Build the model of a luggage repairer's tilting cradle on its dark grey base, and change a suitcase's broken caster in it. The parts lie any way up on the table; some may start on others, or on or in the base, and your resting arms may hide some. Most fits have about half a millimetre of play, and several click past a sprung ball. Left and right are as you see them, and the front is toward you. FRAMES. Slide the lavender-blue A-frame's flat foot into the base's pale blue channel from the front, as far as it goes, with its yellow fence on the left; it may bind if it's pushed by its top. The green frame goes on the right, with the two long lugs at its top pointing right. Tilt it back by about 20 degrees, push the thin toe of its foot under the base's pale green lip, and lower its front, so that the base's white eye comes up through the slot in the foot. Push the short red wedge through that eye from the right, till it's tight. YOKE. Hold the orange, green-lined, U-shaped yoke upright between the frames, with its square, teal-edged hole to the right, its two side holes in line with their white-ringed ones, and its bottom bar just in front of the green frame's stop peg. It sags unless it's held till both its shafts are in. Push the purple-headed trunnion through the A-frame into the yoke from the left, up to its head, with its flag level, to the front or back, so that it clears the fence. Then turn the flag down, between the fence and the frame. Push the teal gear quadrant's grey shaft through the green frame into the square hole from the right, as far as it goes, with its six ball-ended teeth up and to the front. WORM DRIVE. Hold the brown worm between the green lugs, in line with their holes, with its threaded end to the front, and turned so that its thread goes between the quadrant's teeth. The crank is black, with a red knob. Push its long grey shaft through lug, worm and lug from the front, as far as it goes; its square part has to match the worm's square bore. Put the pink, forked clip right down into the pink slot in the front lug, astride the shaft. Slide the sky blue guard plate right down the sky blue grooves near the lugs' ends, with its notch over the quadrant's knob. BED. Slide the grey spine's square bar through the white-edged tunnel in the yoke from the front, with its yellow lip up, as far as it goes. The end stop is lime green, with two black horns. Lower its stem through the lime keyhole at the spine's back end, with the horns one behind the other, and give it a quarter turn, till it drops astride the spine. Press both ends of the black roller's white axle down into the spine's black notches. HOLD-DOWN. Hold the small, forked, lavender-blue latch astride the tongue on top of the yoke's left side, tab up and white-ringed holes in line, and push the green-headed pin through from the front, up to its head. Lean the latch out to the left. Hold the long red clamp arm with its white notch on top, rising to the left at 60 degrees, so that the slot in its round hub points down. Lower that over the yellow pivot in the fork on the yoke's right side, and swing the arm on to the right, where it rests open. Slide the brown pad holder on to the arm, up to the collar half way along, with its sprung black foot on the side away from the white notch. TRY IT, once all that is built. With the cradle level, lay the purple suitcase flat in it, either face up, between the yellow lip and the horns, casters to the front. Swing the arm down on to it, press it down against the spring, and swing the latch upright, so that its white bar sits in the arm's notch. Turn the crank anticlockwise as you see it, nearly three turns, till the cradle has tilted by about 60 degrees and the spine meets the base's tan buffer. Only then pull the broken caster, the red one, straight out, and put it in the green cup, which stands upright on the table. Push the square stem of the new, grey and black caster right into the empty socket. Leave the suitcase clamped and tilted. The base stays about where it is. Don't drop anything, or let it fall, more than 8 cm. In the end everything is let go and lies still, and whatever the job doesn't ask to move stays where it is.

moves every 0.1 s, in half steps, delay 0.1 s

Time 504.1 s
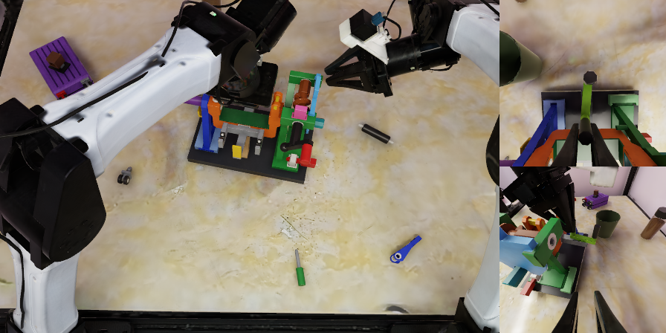C566 R537649357410544504505501600021 L503655348508592539597501476015

L503492508503542494500
L497494504501550494500
L492494499501554496500
L494484497501558494500
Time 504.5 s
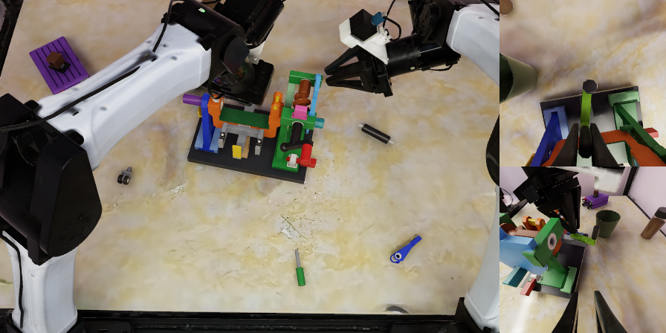C566 R537649357410544504505501600021 L503656350517592536591499460015

L488484498503558496500
L480486501501558496500
L486486498499558494500
L495486495499560494500
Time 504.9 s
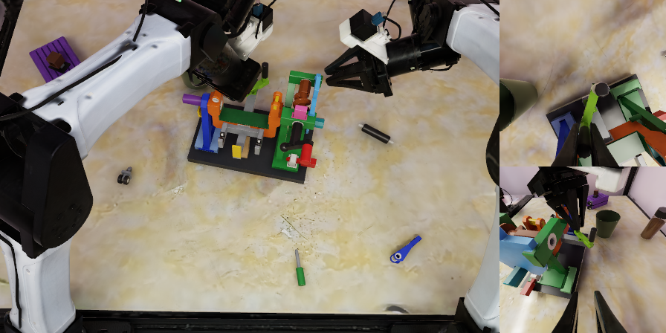C566 R537649357410544504505501600021 L499656352527591530578497438014

L503488496499558494500
L506496497497556494500
L503506496493552495500
L503506496493548495500
